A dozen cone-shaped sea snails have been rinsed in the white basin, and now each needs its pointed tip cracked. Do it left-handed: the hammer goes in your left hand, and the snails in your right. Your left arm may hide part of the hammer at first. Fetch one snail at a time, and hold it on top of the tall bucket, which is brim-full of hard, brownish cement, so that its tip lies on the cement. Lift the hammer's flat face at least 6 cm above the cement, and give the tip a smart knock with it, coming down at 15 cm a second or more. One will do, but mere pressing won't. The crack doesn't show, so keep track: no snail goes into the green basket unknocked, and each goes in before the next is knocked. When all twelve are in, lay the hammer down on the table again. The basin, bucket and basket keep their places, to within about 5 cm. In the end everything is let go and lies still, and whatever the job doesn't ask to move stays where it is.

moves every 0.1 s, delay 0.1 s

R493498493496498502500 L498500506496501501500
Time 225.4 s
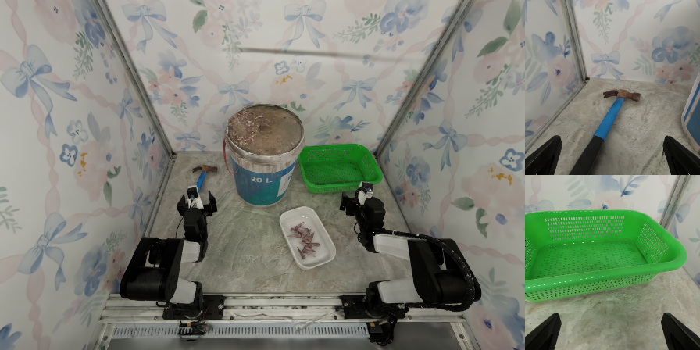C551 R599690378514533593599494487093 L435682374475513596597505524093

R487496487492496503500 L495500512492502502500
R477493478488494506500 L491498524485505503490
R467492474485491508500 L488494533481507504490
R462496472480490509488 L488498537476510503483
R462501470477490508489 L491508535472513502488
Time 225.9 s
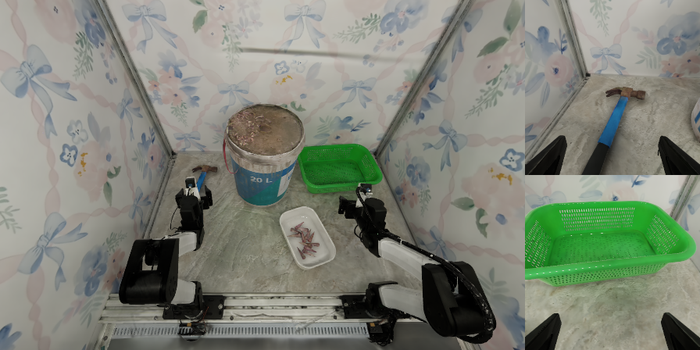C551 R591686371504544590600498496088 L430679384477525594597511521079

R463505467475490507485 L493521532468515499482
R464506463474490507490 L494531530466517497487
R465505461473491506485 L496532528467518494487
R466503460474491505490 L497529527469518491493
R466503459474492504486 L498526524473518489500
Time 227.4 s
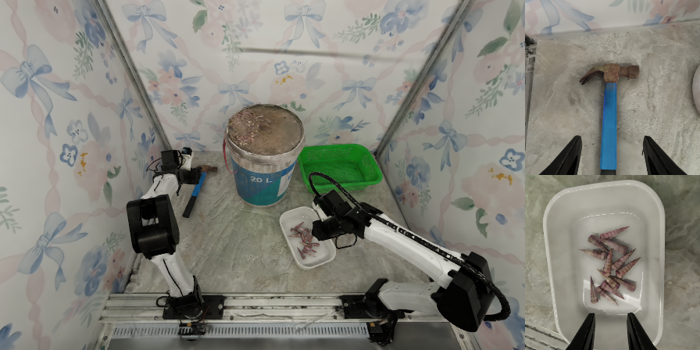C551 R550689334479595523594514530029 L424689406510572568599499486056

R487501475486497494500
R489500477488498494500 L498501500
R487500479489498494500
R488500481490498495500
R493499485492499496500
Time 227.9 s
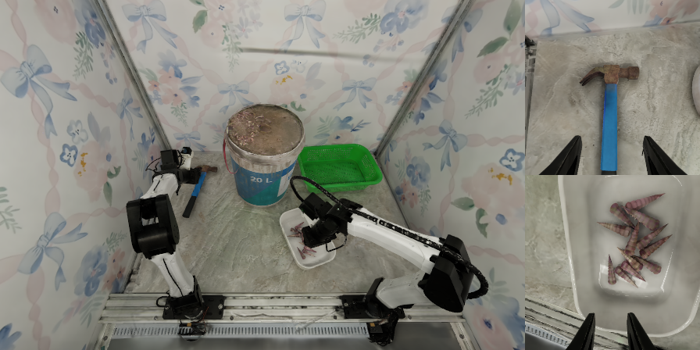C551 R542691325485599506593512534029 L423689406510572568599499486056

R496498487493499496500
R496498488494499496500
R495499489494499496500
R495500489494499496500
R495500489495499496500
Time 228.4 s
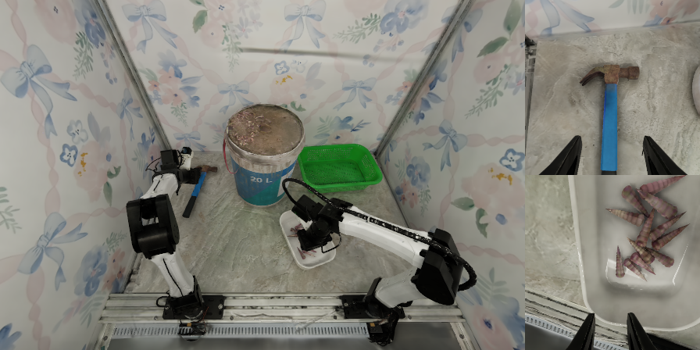C551 R540693322489599499593511535029 L423689406510572568599499486056

R496499490495500496500
R498497492496500497500
R500496494497500498500
R501496495
R501496495
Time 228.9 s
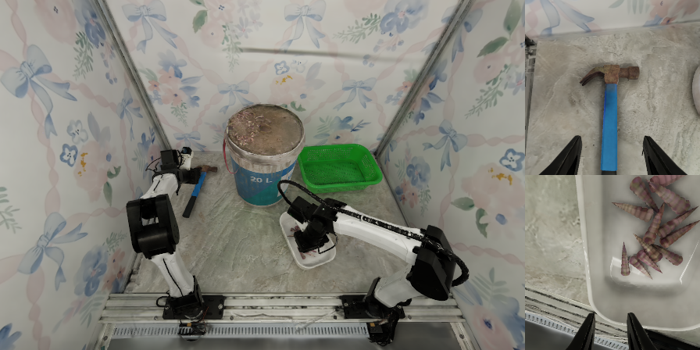C551 R538693321490599497593510535029 L423689406510572568599499486056

R501496495
R501497496
R501498497
hold
hold
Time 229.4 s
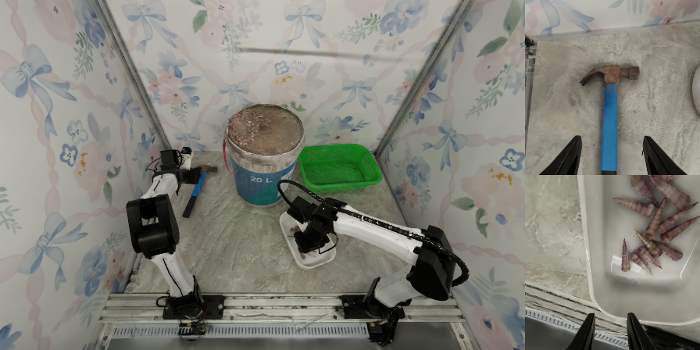C551 R539692320491600495593510535029 L423689406510572568599499486056

hold
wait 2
R502506502500499500500 L498510500
R506511503500497500500 L497519499
R507526502500494500500 L496534499500501500494
R508540501500492500500 L495547496499501500494
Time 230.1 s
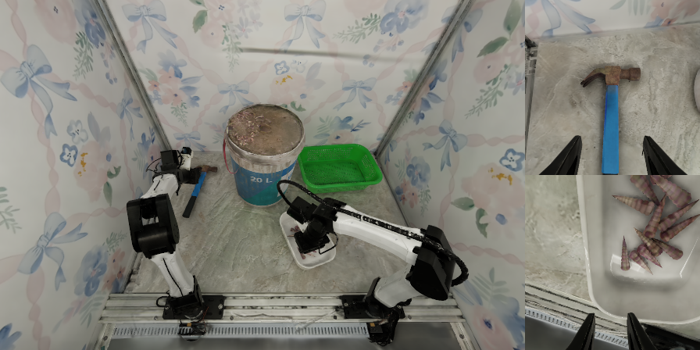C551 R539693320492600495593510536029 L423691407510572569599500486054

R507547502500490500500 L496551496
R502535505501492502500 L499535498
R499529507503494503500 L500525502503502500500
R497526507503496503500 L501518504504502500500
R499527505502497502500 L501519502504502500500
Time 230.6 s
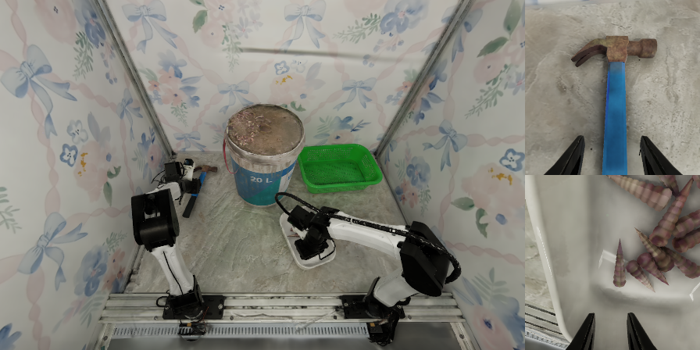C551 R541707319493600493590509543029 L421706406510573568599500486050

R501523504 L502520499
R502520503 L502518498
R501517503 L502515499
R502517502 L502514498
R503516502 L502515497
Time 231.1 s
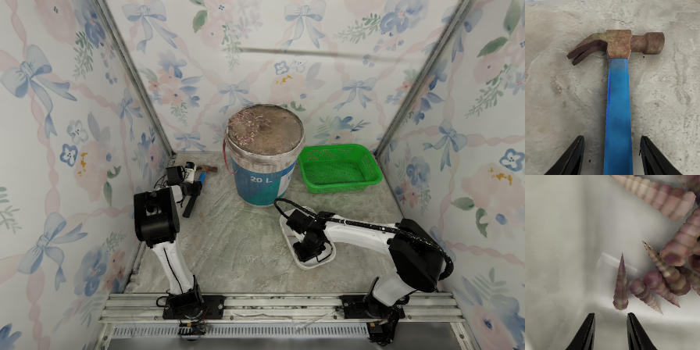C551 R540713320493600493589509544029 L421712406510572569599500486050

R504512501 L502512496
R504512501 L502512496
R505513500 L503513496
R505513500 L503514495
R506513500 L503513495
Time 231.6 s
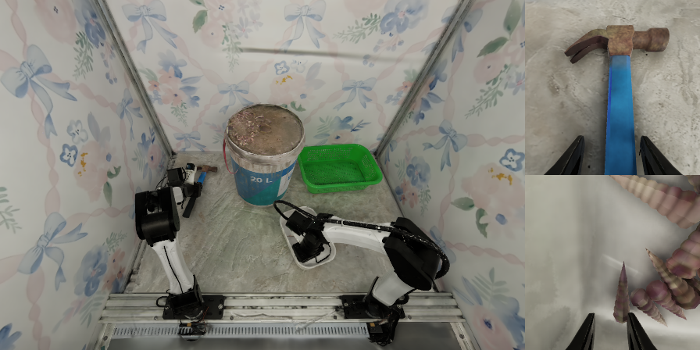C551 R540715320492600494589510544029 L421714407509571569599501486050

R505514500 L503510495
R506514500 L503507495
R506514500 L503506495
R505514500 L503507495
R505514499 L503506496
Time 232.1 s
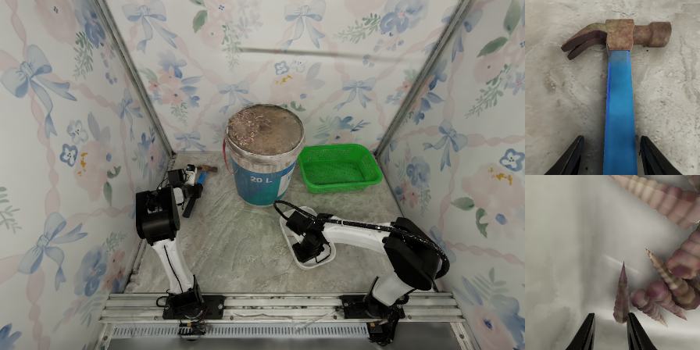C551 R540716320492600494589510544029 L421716406510572569599500485050

R506514500 L502503498
R506514500 L501502499
R506513500
R505514500
R505514500
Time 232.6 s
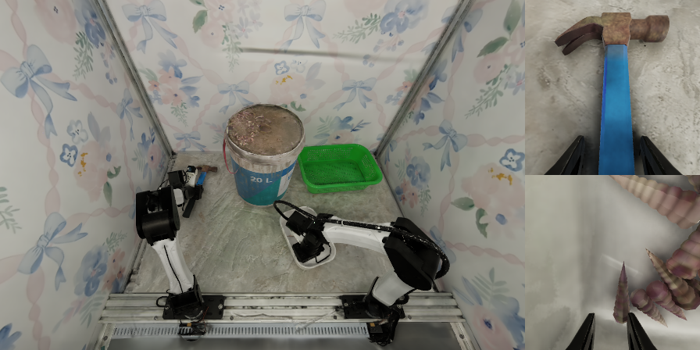C551 R540716320492600494589510544029 L422717405511572569599499485050

R506514499
R506513499
R506514499
R505514500
R505502500 L500500500499500500460
R506491499 L500500500499500500460
R505476500 L500494499499500500467
R504462500 L499488498499500500476
R503451502 L500482498499500500476
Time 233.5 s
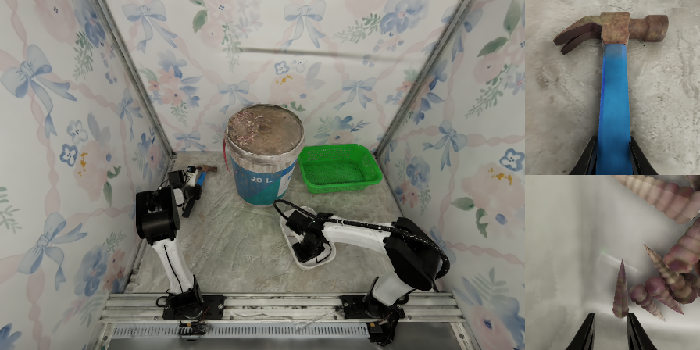C551 R540713320493600493589509544029 L422717405511572569599499485025

R505459500 L500481498499500500476
R509474497 L500466496
R512487494 L500452495501500501490
R510490495 L500439495
R506491499 L499427500508503504490
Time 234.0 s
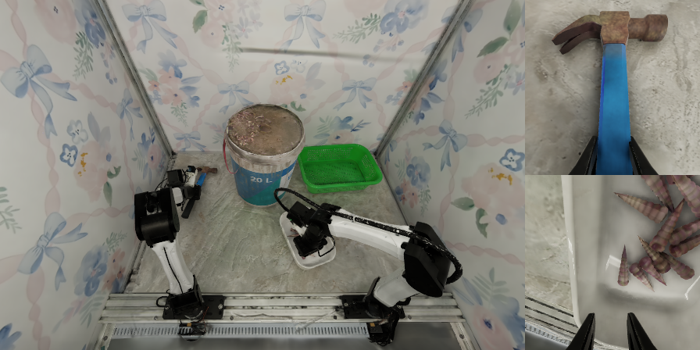C551 R540701320493600493589509544029 L423715401513577563599496485025

R504491501 L498417507515506506490
R503493502 L496422515518506506490
R503494501 L496428522519504505490
R503494502 L498422524522506505490
R502494502 L500428523521506505490
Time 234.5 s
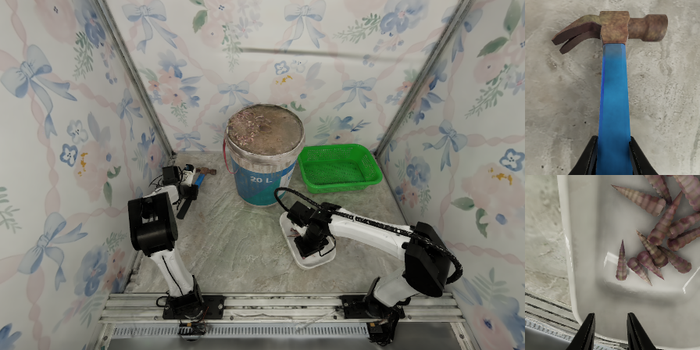C551 R540700320494600493589509544029 L422708397512579560598498482025

R502495502 L500429523521505504490
R501497501 L500432525521504503490
R501500501 L500421524524506504490
L500423524523506504490
L500424524523506504490
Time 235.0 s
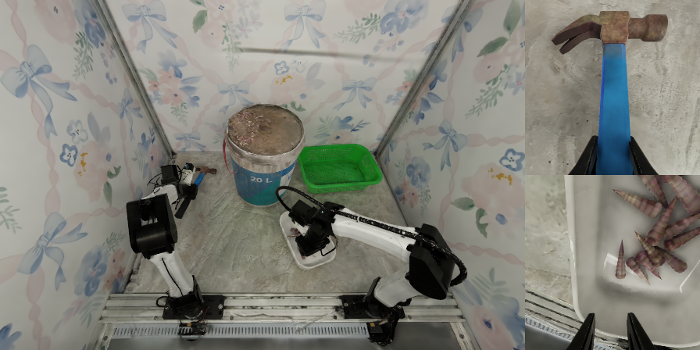C551 R541699320492600494589510545029 L422704396513578561598501479025

L500429526522505503490
L501419523524507505490
L501422522523506504490
L501424522523505504490
L501428524523505503490
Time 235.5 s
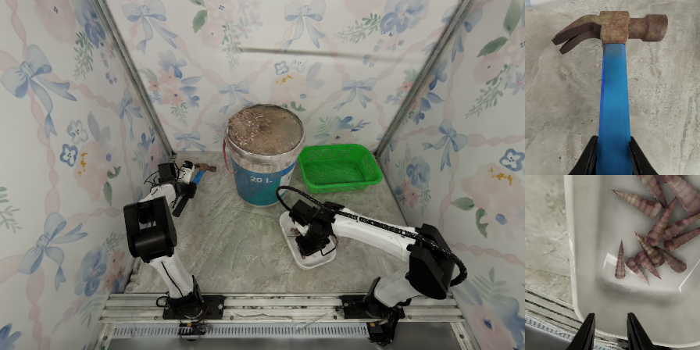C551 R541699320492600494589510545029 L422700396513576563597503476025

L501419523525507504490
L501421523524506504490
L501422523524506504490
L501425524523505504490
L502431523522504503490
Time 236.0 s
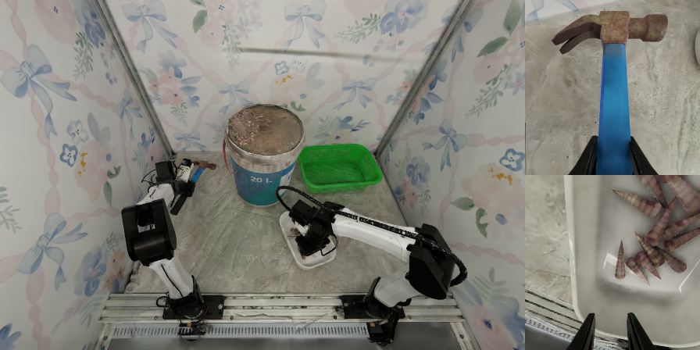C551 R541699320492600494589510545029 L421696396514574565596505474025

L501419520524506505490
L501419519524506505490
L501424518523505504490
L501423515523506505490
L501423510522508507490
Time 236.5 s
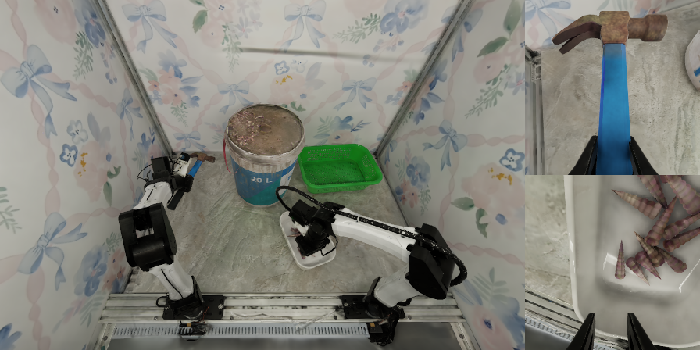C551 R541699320492600494589510545029 L421685398514568572595510472025

L500416507523509509490
L500422508522508508490
L501416507523508508490
L502416505523509508490
L503428504520508507490
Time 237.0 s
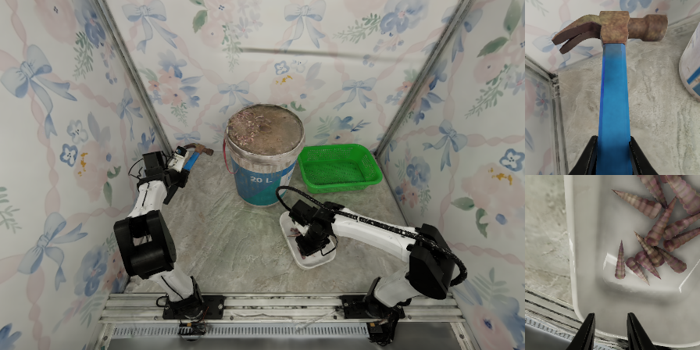C551 R541699320492600494589510545029 L420673398515562577593519467025

L503424501520508508490
L504419499521508509490
L505427500519507508490
L505421498521508509490
L506418496522509510490
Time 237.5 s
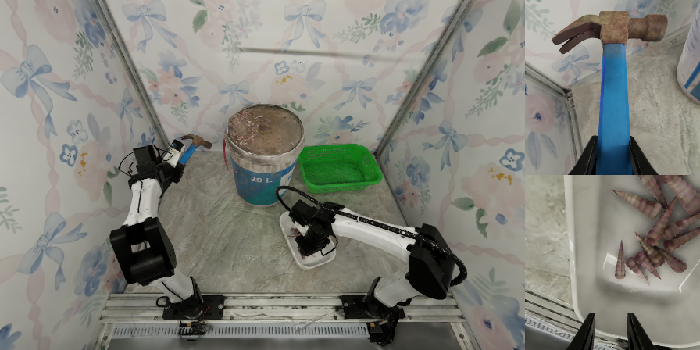C551 R541699320492600494589510545029 L419660397516555582588529463025

L506428497520508508490
L507423494521508509490
L509419492522509510490
L509428494520507508490
L512423491521508509490
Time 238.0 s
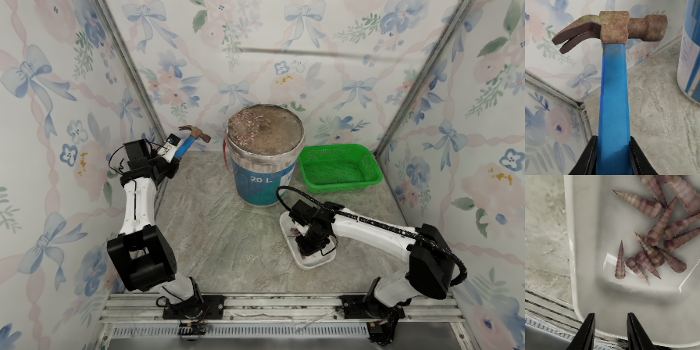C551 R541699320492600494589510545029 L419649395518550585584538461025

L516420489522510510490
L514429490519509509490
L516425488521509510490
L520423485521510511490
L525421482522512512490
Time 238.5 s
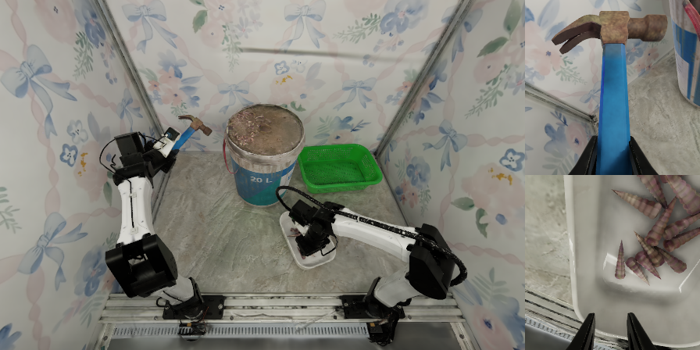C551 R541699320492600494589510545029 L421636393521542588577548459025

L522430485520510510490
L526429484521511510490
L531431483521513510490
L536429481521514511490
L532437483519512509490
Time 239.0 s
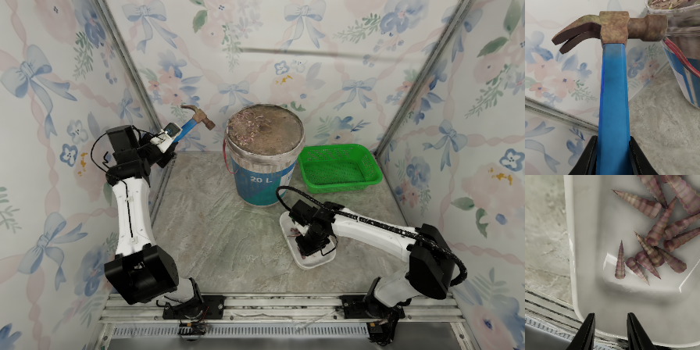C551 R541699320492600494589510545029 L426623390526534590568560458025

L535435481520513510490
L537435480521514510490
L541434479522515511490
L545433477523517511490
L548433476524518512490
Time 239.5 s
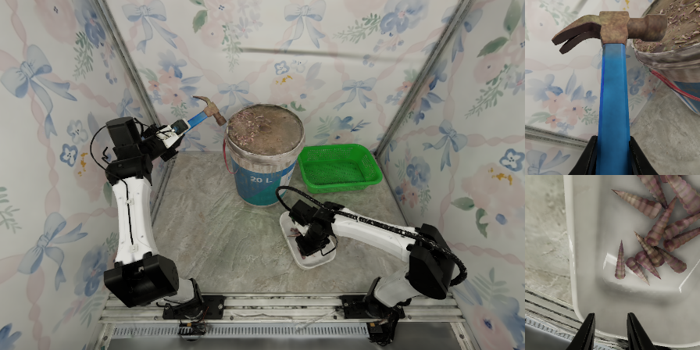C551 R541699320492600494589510545029 L438611387538525589553574457025

L548434475524518511490
L548437475524518511490
L548440475524518510490
L534449478520513507490
L532453480519512506490
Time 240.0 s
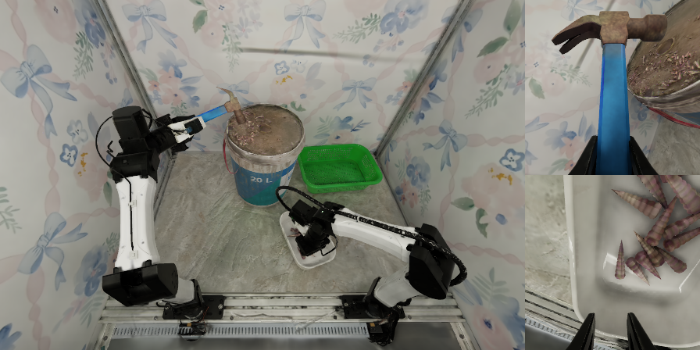C551 R541699320492600494589510545029 L454598383555515582534586461025

L529456483519511506490
L528457484519510505490
L523461487516508504490
L520466489515508503490
L517469492514506502490
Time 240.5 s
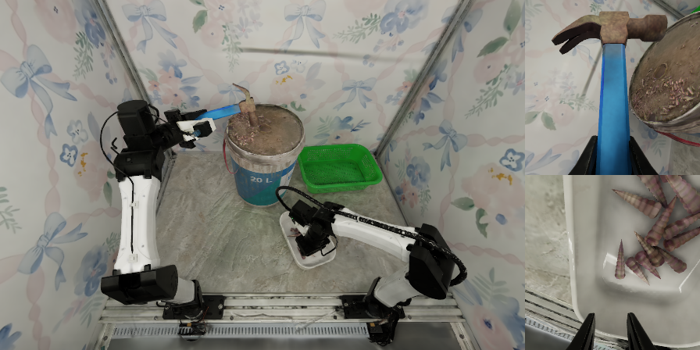C551 R541699320492600494589510545029 L462593380563511577525591467025

L516473493513506501490
L515475494512505501490
L514474494512505501490
L513475494511504500490
L513474494511504500490
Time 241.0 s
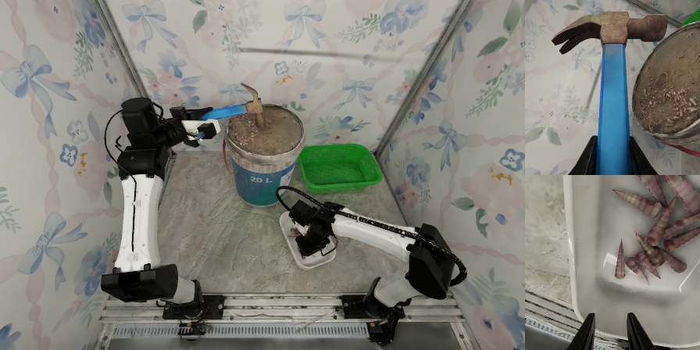C551 R541699320492600494589510545029 L467591379568508573520594471025

L512473493511504500490
L509474493511503500490
L506474494510502499490
L505476494509501499490
L504476494508500499490
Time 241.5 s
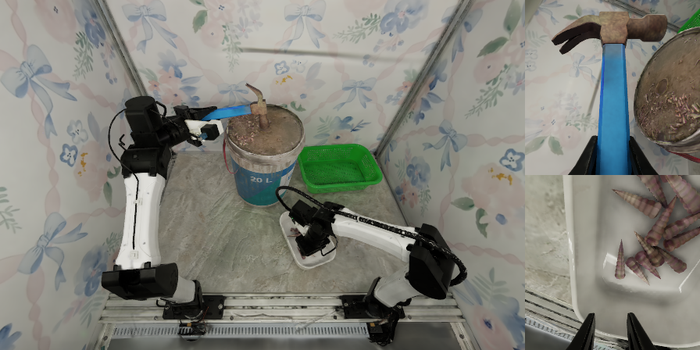C551 R541699320492600494589510545029 L469590379571507570517595473025

L504477494508500499490
L503477494507500498490
L502480495506499498490
L501485496504499498490
L500491497502499498490
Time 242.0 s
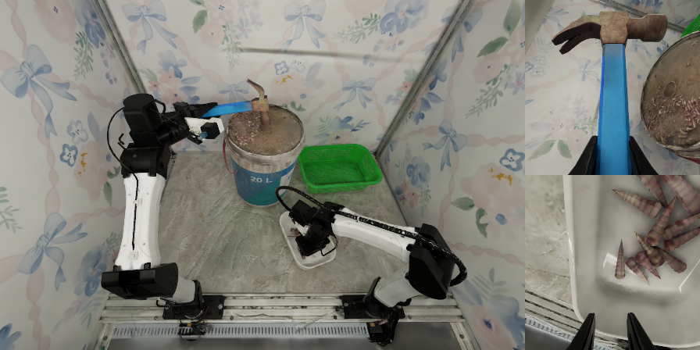C551 R541699320492600494589510545029 L470586378571503570517596478025

L499496499
L498498499
hold
hold
hold
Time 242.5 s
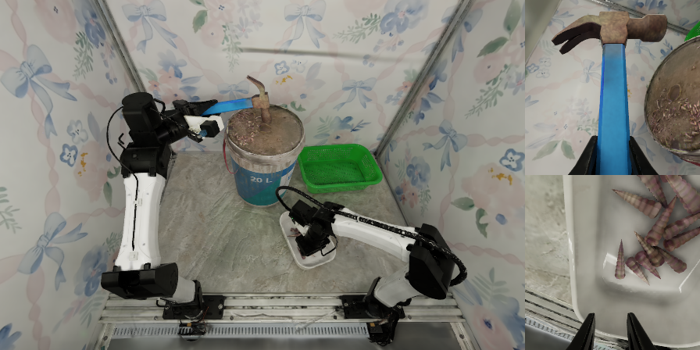C551 R541699320492600494589510545029 L470584378572501570519596479025

hold
hold
hold
hold
L501502500
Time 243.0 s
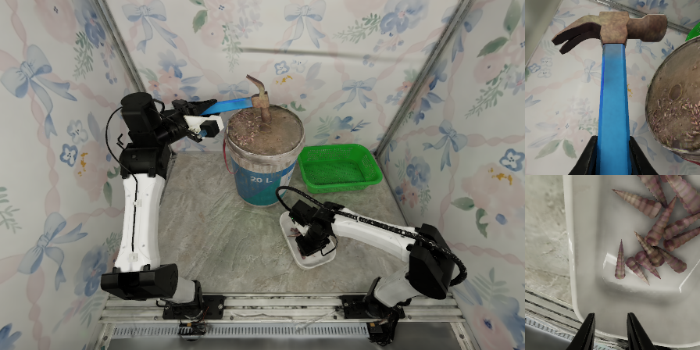C551 R541699320492600494589510545029 L470584377571500570519596480025

L501503501
L500503501
R501505501 L500503501
R501511501 L500503501
R501524501 L500503501
R499530503 L500503501
R497527504 L500503501
R494523506503501503500 L500503501
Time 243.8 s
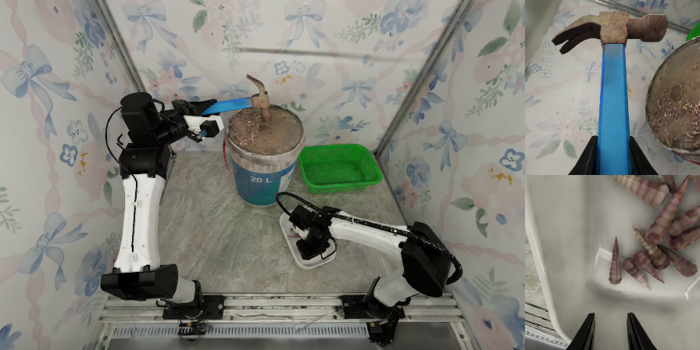C551 R543707319495600491589508544029 L470584377571500570519596480025

R492518508503500504500 L500503501
R493517507503500504500 L500503501
R494514506502500503500 L500502501
R495511505502500502500
R494509505502500502500
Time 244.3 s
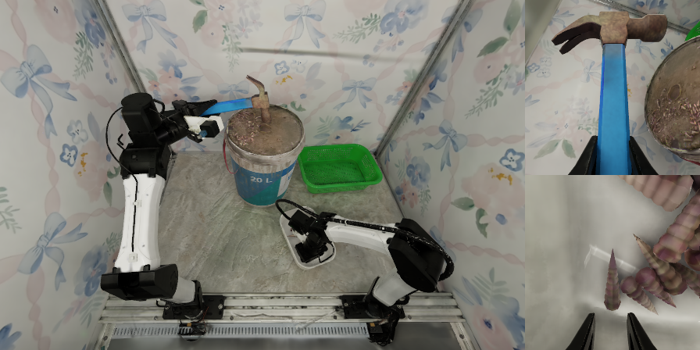C551 R543715319494600492589509544029 L470584377571501570519596479025

R495509504
R497508503
R497508503
R497508503
R497506503
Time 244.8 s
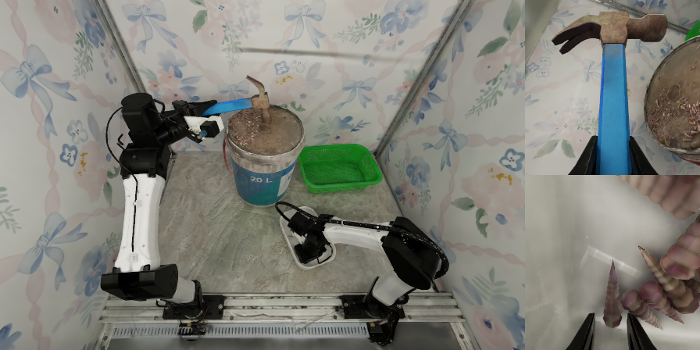C551 R542718320493600493589509544029 L470584377571501570519596479025

R497503502
R497502502
R497502502
R497502503
R498502503
R497502503
R497502502
R497502502
R497502502
R498502502
R498502502
R498502502
R498502502501500501471
R498502502501500501471
R497502501500500501487
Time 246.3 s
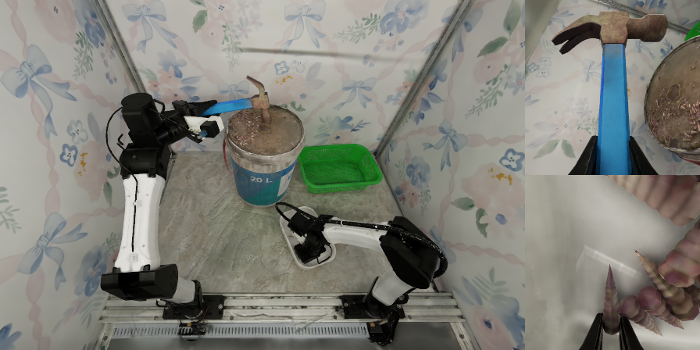C551 R542718320493600494589509544014 L470584377571501570519596479025

R498502501500500501487
R498501501500500501487
R498491501
R498480500
R498469500
R498458501
R499462500
R502471497
R505483494
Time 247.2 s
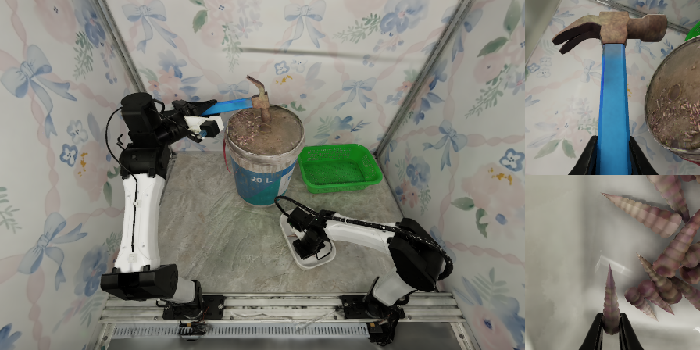C551 R540711322491599496589510544014 L470584377571501570519596480025

R506486494
R503486496
R503486497
R501487498
R501490498
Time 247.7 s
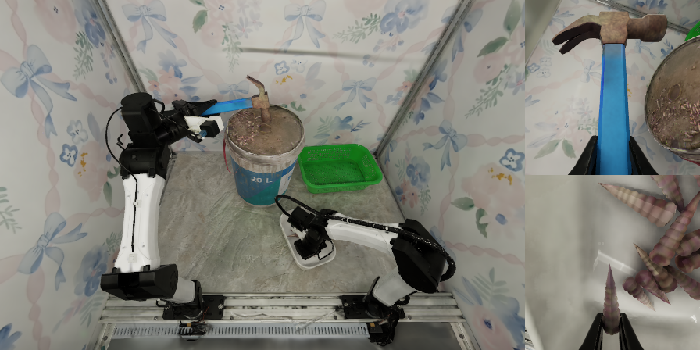C551 R541709321492600495589510544014 L470584377571501570519596480025

R501495498
R501499499
hold
hold
hold
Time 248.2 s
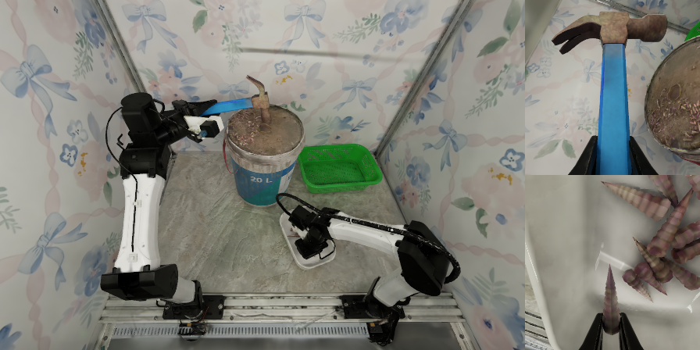C551 R541708321492600494589510544014 L470584377571501570519596480025

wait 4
R499490501
R500479502501499501490
R500467506505492503490
R502459508508485505490
R504456513511480505490
R504457517513478505490
